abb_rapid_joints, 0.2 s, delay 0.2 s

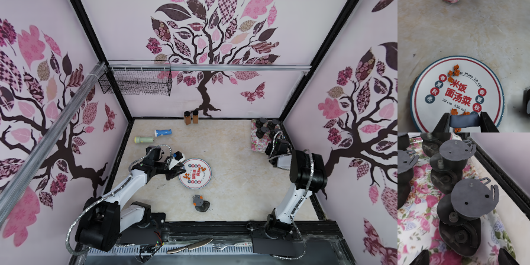R joints -11 112 48 29 10 7, 458 -421 46, 76 -32 -57, -39 -92 1, 67. L joints -11 63 29 -17 48 38, 232 141 134, 30 -79 -53, -92 -39 6, 29. Camera -145 37 903, 63 4 -78, 7 -100 1
T_ROB_R: MoveAbsJ [-10.9,111.6,47.5,28.9,10.5,6.5], vmax, fine, tool0;
T_ROB_R: g_MoveTo 66.5;
T_ROB_L: MoveAbsJ [-11.3,63.2,29.1,-17.0,47.5,37.5], vmax, fine, tool0;
T_ROB_L: g_MoveTo 29.4;

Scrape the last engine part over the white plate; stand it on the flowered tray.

T_ROB_R: MoveAbsJ [-7.9,87.1,29.2,25.8,-3.1,-2.0], vmax, fine, tool0;
T_ROB_R: g_MoveTo 67.3;
T_ROB_L: g_MoveTo 0.0;
